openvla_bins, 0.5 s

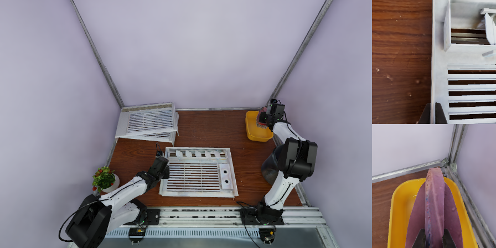R 514 -50 967, 25 -21 94, 95 21 -21, 18. L -131 266 883, 12 7 99, 99 -6 -11, 5. Camera 891, -2 -63 -78

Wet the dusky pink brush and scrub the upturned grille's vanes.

130 131 81 119 126 132 0 128 128 128 128 128 128 0
